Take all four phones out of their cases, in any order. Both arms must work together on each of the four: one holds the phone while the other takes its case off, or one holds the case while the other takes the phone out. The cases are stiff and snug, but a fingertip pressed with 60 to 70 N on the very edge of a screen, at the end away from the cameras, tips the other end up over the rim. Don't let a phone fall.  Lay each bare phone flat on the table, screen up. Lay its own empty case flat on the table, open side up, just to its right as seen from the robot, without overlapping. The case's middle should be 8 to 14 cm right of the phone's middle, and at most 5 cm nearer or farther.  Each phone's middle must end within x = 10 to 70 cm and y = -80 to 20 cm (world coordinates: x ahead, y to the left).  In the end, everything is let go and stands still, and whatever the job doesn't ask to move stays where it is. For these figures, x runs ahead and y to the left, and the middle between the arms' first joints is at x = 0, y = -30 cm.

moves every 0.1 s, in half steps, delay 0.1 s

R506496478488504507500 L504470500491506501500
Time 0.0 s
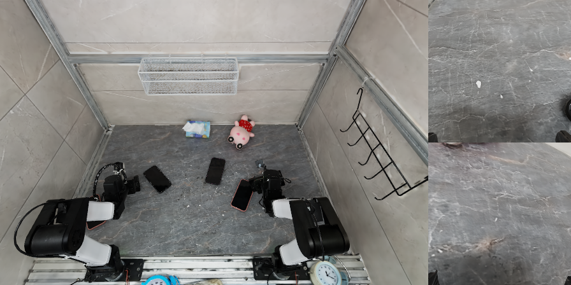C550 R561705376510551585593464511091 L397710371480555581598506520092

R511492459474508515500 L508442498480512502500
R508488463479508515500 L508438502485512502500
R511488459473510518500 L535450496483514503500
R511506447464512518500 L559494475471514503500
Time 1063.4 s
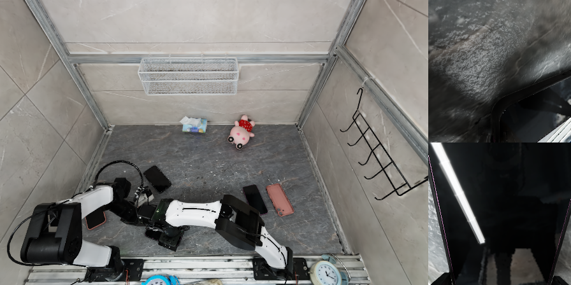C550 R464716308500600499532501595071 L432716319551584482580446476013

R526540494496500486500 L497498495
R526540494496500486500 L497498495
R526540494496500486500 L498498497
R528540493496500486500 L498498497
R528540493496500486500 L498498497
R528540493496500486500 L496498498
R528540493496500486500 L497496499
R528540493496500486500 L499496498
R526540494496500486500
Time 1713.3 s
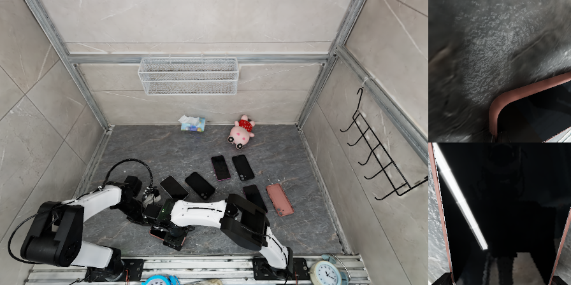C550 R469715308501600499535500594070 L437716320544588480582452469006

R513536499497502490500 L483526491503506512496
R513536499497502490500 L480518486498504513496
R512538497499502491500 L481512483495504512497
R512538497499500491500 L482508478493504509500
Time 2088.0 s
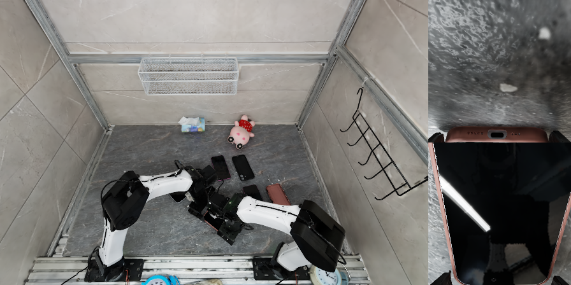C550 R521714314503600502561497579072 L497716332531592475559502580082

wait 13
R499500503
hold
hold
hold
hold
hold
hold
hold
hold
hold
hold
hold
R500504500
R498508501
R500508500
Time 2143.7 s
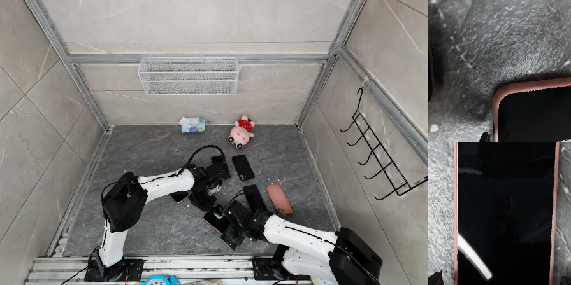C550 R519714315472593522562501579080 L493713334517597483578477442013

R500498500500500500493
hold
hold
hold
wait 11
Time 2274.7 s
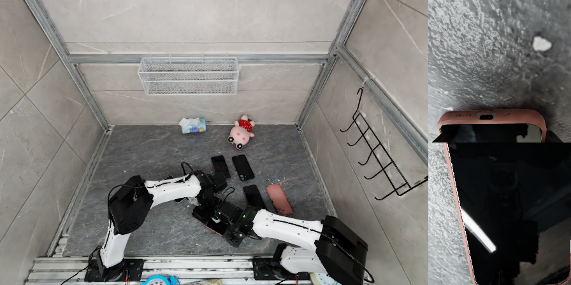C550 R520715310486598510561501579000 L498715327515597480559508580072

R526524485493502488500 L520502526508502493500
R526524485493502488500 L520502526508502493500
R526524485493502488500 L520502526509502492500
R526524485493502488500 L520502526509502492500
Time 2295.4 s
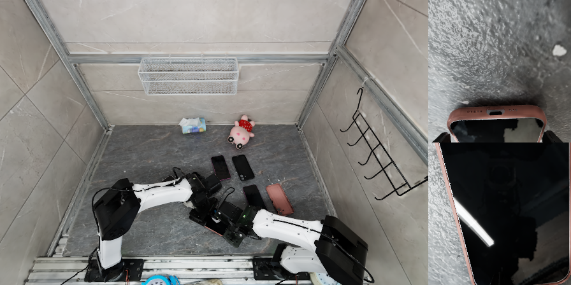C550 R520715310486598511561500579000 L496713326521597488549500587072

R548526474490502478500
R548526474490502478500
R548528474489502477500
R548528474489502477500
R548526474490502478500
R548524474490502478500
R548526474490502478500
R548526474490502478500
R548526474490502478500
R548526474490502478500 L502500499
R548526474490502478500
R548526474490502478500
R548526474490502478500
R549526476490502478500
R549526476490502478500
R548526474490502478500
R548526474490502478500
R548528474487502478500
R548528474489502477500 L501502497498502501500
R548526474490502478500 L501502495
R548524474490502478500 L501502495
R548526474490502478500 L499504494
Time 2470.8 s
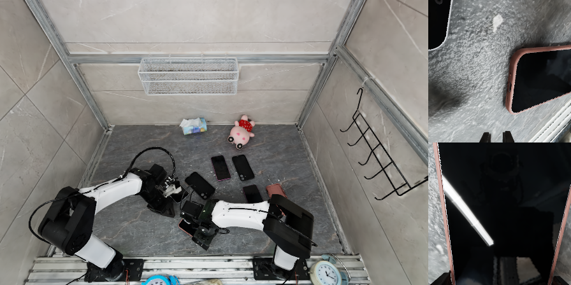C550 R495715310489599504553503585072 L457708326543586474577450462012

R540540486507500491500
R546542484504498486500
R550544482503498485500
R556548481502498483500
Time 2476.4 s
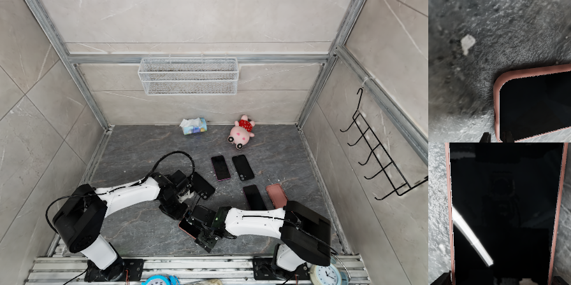C550 R495715310478597511553502584072 L465712325519597483582475449012

R558548480494498471500 L498504497
R558548480494498471500 L497504495
R558548480494498471500 L497504495
R558548480494498471500 L497504495
R558548480494498471500 L497504495
R558548480494498471500 L497504495
R558548480494498471500 L497504495
R558548480494498471500 L497504495
R558548480494498471500 L497504495
R558548480494498471500 L497502495
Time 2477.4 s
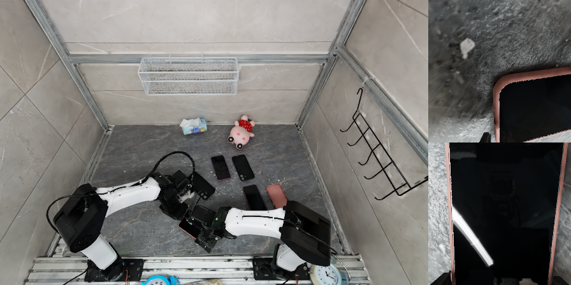C550 R495715310478597511553502584072 L465713325519597483582475449012

R558548480494498471500
R558548480494498471500
R558548480494498471500
R558548480494498471500
R558548480494498471500 L500502500
R558548480494498471500 L502504499
R558548480494498471500 L502506499
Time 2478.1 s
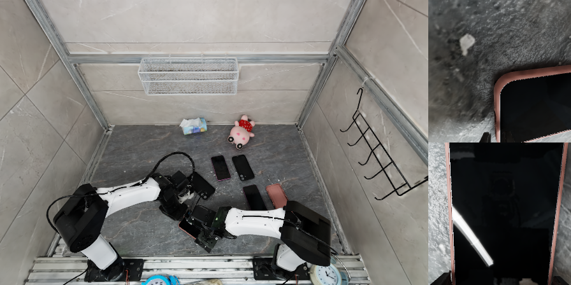C550 R495715310478597511553502584072 L465713325519597483582475449012

R558548480494498471500 L504508500
R558548480494498471500 L503506501
R558548480494498471500 L503506501
R558548480494498471500 L501504502
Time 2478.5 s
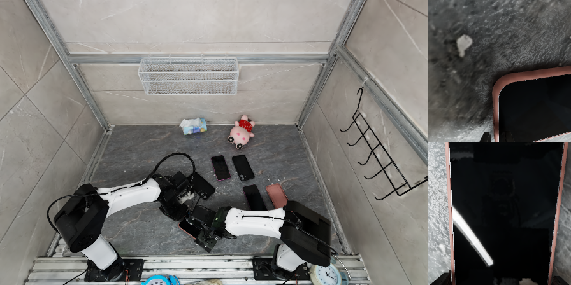C550 R495715310478597511553502584072 L465714325519597483582475449012

R558548480494498471500
R558548480494498471500
R558548480494498471500
R558548480494498471500
R558548480494498471500
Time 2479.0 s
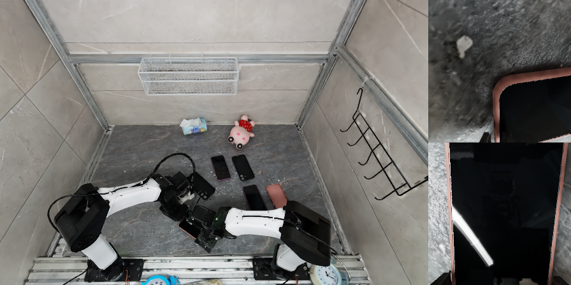C550 R495715310478597511553502584072 L465714325519597483582475449012

R558548480494498471500
R558548480494498471500
R558548480494498471500 L500502500
R558548480494498471500 L502504499
R558548480494498471500 L502508499
R558548480494498471500 L501510497
R558548480494498471500 L500508496
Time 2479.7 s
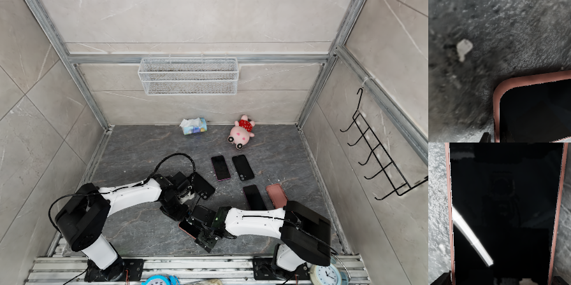C550 R495715310478597511553502584072 L466715325519597483582475449012

R558548480494498471500 L501504497
R558548480494498471500
R558548480494498471500
R558548480494498471500
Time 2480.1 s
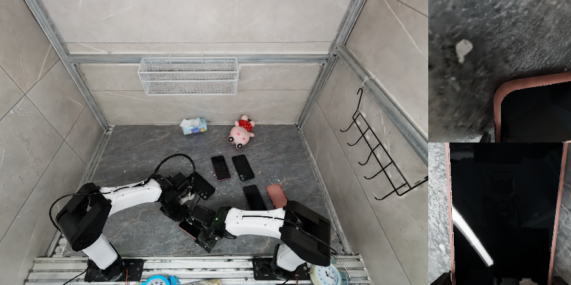C550 R495715310478597511553502584072 L466715325519597483582475449012

R558548480494498471500
R558548480494498471500
R558548480494498471500
R558548480494498471500 L501504497
R558548480494498471500 L501506497
R558548480494498471500 L501508497
R558548480494498471500 L501510497
R558548480494498471500 L501510497
R558548480494498471500 L501508497
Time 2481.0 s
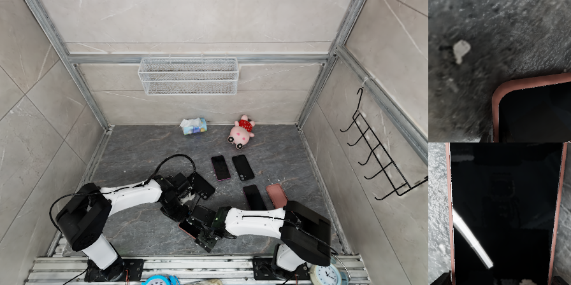C550 R495715310478597511554502584072 L466716325520597483582475449012

R558548480494498471500 L501508497
R558548480494498471500 L501508497
R558548480494498471500 L501508497
R558548480494498471500 L501508497
R558548480494498471500 L501508497
R558548480494498471500 L499508498
R558548480494498471500 L498516497
R558548480494498471500 L497526495
R558548480494498471500 L497524495
R558548480494498471500 L497530495498502504500
R558548480494498471500 L496536493
R558548480494498471500 L496540493498502504500
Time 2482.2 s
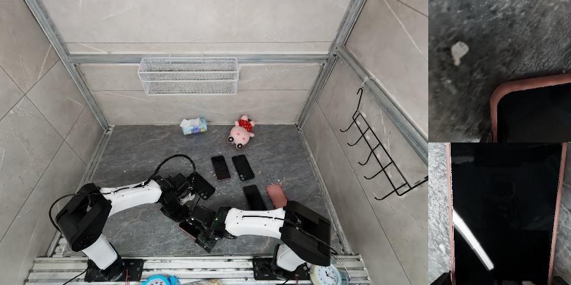C550 R495715310478597512553502584072 L466716324520597484582474449012

R558548480493498472500 L495546491497502506500
R558548480493498472500 L495550491497502506500
R558548480493498472500 L494556490497504506500
R557548478493498472500 L494554490497504506500
R557548478493498472500 L495552491497504506500
R558548480493498472500 L495550491499502505500
R558548480493498472500 L495548491499502505500
R558548480493498472500 L495550491499502505500
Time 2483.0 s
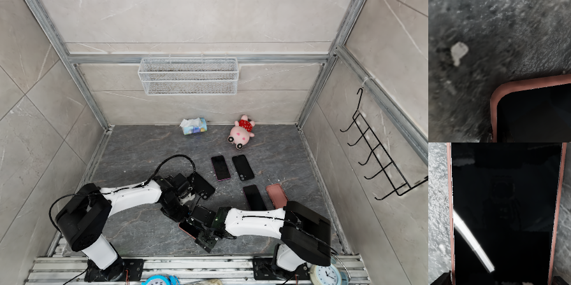C550 R495715310478597512553502584072 L466716324521597484582474449012

R557548478493498472500 L495550491497504506500
R558548480493498472500 L495550491497504506500
R558548480493498472500 L495548491497504506500
R558548480493498472500 L498566497500504507500
R557548478493498472500 L500578500502504508500
R558548480493498472500 L500588500504504507500
R558548480493498472500 L501596502504506507500
R558548480493498472500 L504600502506506506500
R557548478493498472500 L504604502506506506500
R557548478493498472500 L504604502506506506489
R557548478493498472500 L504604502506506506489
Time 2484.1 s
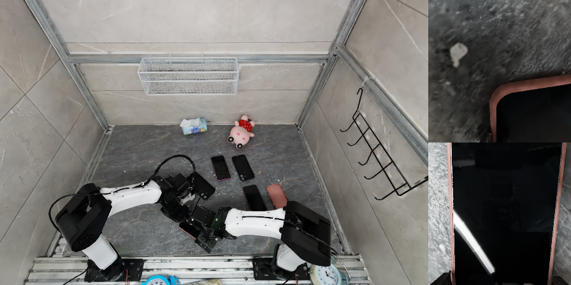C550 R495715310478597512553501585072 L466716325521596484582474449009

R558550480492498470500 L493612500504506511495
R558548480492498470500 L499608498505506509500
R557550478492498470500 L504608500504506507500
R557550478492498470500 L503604498504506507500
R557550478492498470500 L504602500504506507500
R558550480492498470500 L504600500504506507500
R558552480490498471500 L504598500504506507500
R558552480490498471500 L503596501504506507500
R557552478490498471494 L503594501504506507500
R557552478490498471494 L503594501504506507500
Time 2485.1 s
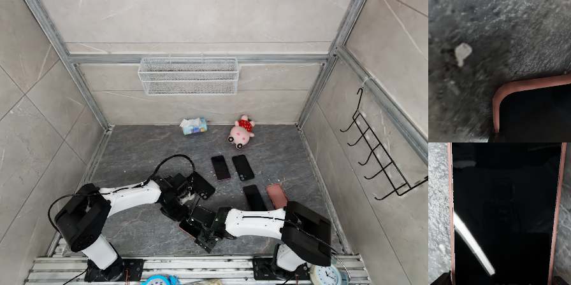C550 R495715310478597513553501585070 L466716325521597485582474449001

R556552477490498471495 L503594501504506507500
R556552477490498471500 L503592501504506507500
R556552477490498471500 L503592501504506507500
R556552477490498471500 L503590501504506507500
R556550477490498471500 L503590501504506507500
R556550477490498471500 L503588501504506507500
R556548477490498471500 L503574501503504505500
R556548477490498471500 L501562502503504505500
R556548477490498471500 L501552502503504505500
R555548475490498471500 L500540500501504506500
R556546477490498471500 L498530501
R556546477490498471500 L494524497499502505500
R556544477490498471500 L494520497499502505500
R556544477490498471500 L493524495497502506500
R556544477490498471500 L493526495497502506500
R556544477490498471500 L493526495497502506500
R556544477490498471500 L493526495497502506500
R500500500500500500500 L500500500500500500500
hold
L500500500
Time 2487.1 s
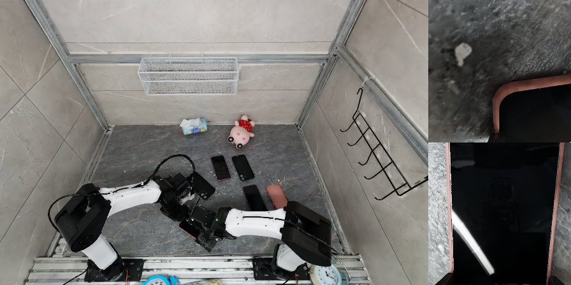C550 R495715310478597513553501585066 L466716325521597485582474449001

R505504497 L498498501
R505504497 L498496501
R505504497 L497494499
R505504497 L497492499
R503504498 L497494499
R503504498 L497494499
R503504498 L497494499
R503504498 L497494499
R503504498 L497494499
R503504498 L497494499
R503504498 L497494499
R504504500 L496494500
R504504500 L497494499
R503504498 L497494499
R503502498 L497494499
L497494499
L496494500
L497494499
L497494499500500500514
L497494499500500500511
L497494499500500500508
L497494499
L497494499
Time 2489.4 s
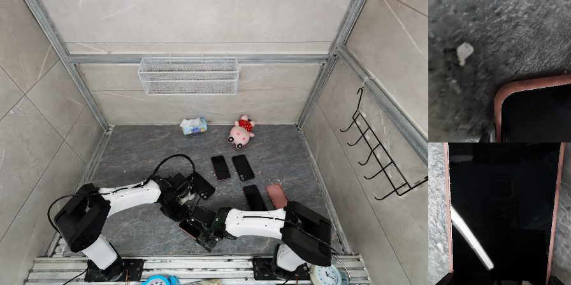C550 R495715310478597513553501585066 L466716325521597485582474449012

L497494499
L498482501
L497470502
L496460505
L499450510
L502458515494502482500
L498470517487502470500
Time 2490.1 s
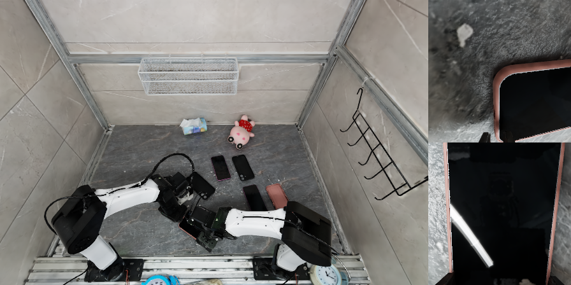C550 R495715310479597513553500585066 L465712324520596483582474450012

L496482516480502461500
L500488512475504454500
L507492500482508464500
L509498492487508478500
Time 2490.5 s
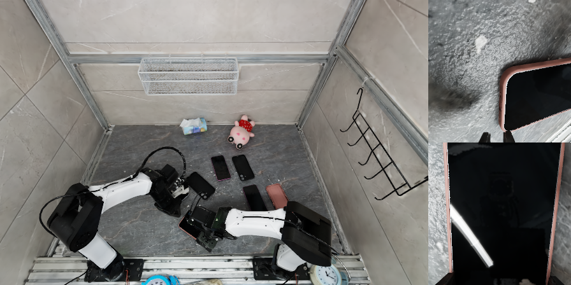C550 R495715310479597513553500585066 L462710328538589474578455456012

L510498489493508488500
L508498490495506491500
L505500493497504495500
L504502495497504495500
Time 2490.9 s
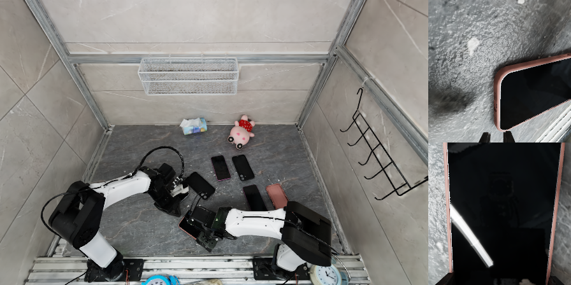C550 R495715310479597513553500585066 L463709327541587472575451455012

L502502496
L501504497
hold
hold
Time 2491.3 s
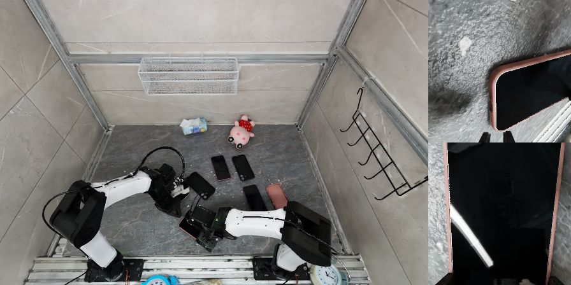C550 R495715310479597513553500585066 L464710327542586470573449455012

R500492500
R500484500
R499476498500500500523
R496470500501500502523
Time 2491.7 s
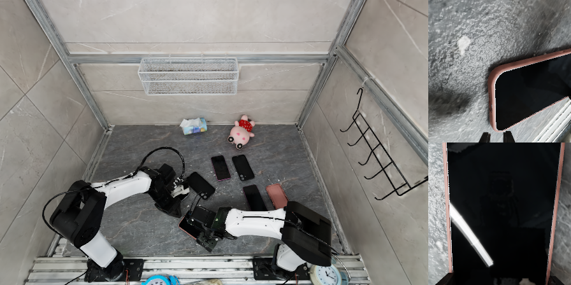C550 R496715310480597513554500584070 L464710326542586470573449455012

R487472501495500496513
R477476504488502488500
R469478507490502492500
R466484506488502491500
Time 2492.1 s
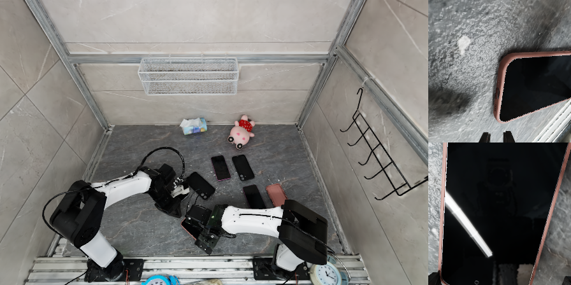C550 R496714309490599508554498584088 L464710326542586470573449455012

R473486504486504487500
R472486507488504491500
R476486507495504499500
R486484504
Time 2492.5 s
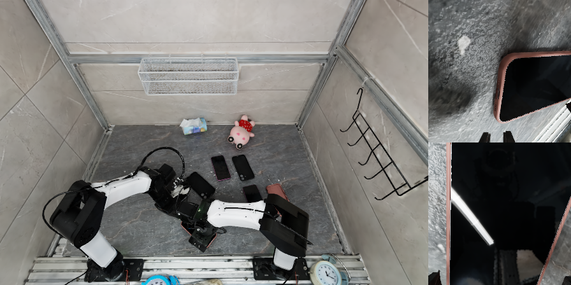C550 R494714310499600503554498584088 L464710326542586470573449455012

R484484505500502507500
R478484506502502511500
R475484508502502511500
R476484510502502511500
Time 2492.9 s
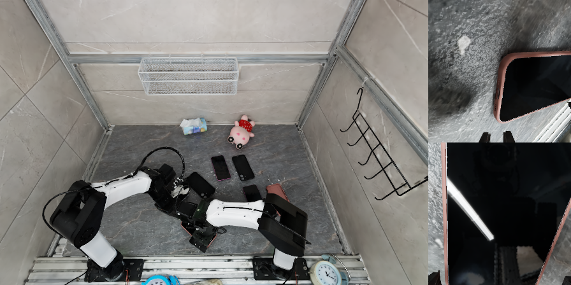C550 R495714309500600502554498584088 L464710326542586470573449455012

R479486508502502511500
R489492504501502506500
R496496500
R496496500
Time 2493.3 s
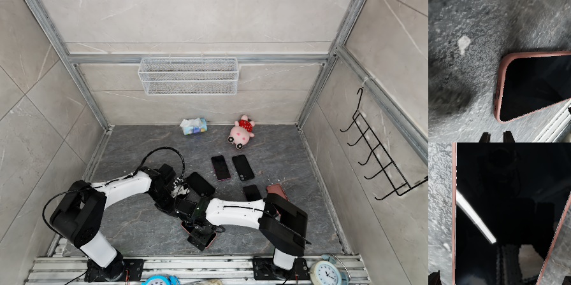C550 R493713310498600502555500583088 L464710326542586470573449455012

R497496502
R497496502
R498496501
hold
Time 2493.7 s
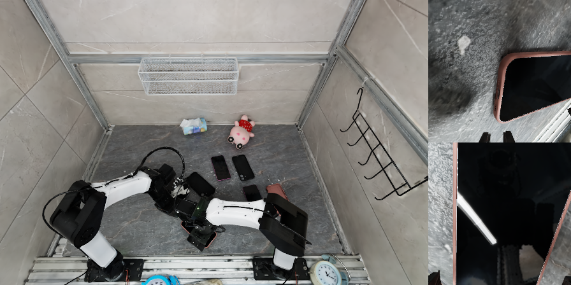C550 R493712310497600502555500583088 L464710326542586470573449455012

hold
hold
R500508500
R500514500
R502520499
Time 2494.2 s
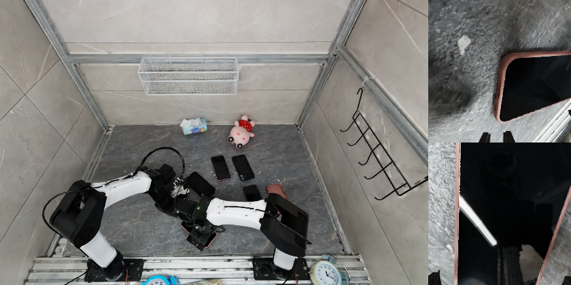C550 R492712310496600503555500583088 L464710326542586470573449455012

R505522497
R510526497
R510530497
R510532497
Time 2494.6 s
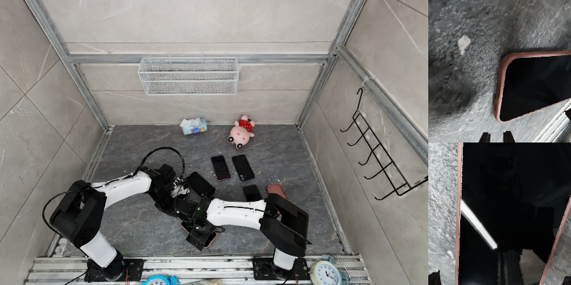C550 R491713311494600503555501583088 L464710326542586470573449455012

R510530497499500494500
R511526496498500492500
R511524496498500492500
R513524495498500492500
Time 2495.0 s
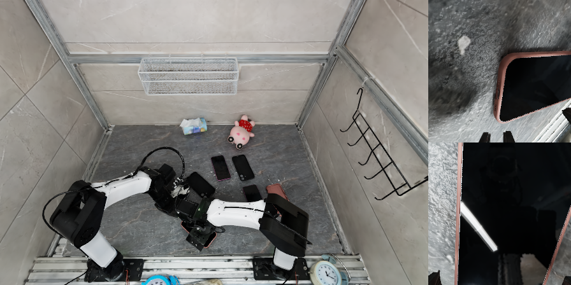C550 R491714311493600504555501583088 L464710326542586470573449455012

R513524495498500492500
R513522495498500492500
R509514495
R503504498
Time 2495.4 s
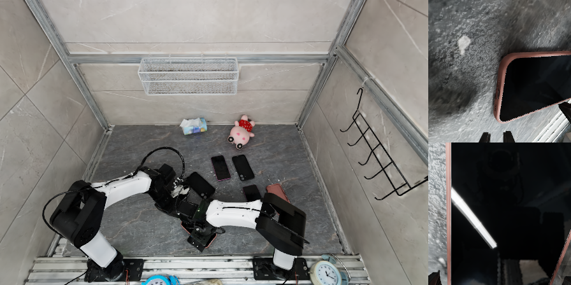C550 R493717310496600502555500583088 L464710326542586470573449455012

hold
hold
R500500500500500500495
R500500500500500500495
R500500500500500500490
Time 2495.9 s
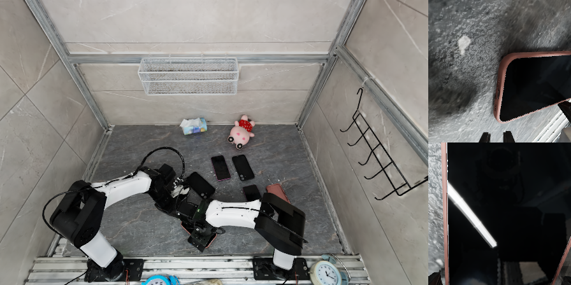C550 R493717310496600502555500583085 L464710326542586470573449455012

R500500500500500500490
R500500500500500500490
R500500500500500500490
R500500500500500500495
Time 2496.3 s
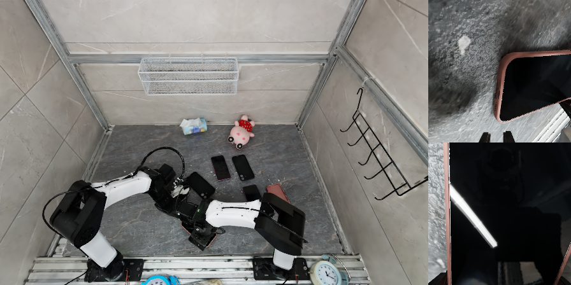C550 R493717310496600502555500583076 L464710326542586470573449455012

R500500500500500500495
R500500500500500500495
R500500500500500500505
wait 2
R516500504 L515498503
R532500507 L529498506
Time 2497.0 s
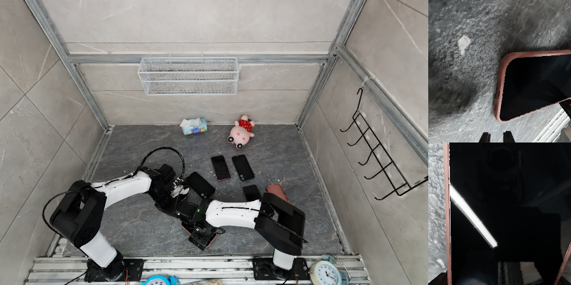C550 R493717310496600502555500583076 L464710326542586470573449455012

R547500509 L541498511
R558500512 L552492518
R567500512501496495500 L556486525505498497500
R569500511502494492500 L557486527505498497500
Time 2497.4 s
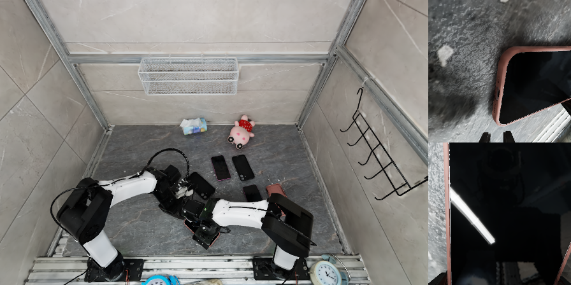C550 R498717311492600502557503582076 L469711326540586468574449456012

R569500511502494492500 L556488525505498497500
R567498512502494492500 L557488522505498497500
R566500510502494492500 L553488520505498497500
R561498509502494492500 L549488520505498497500
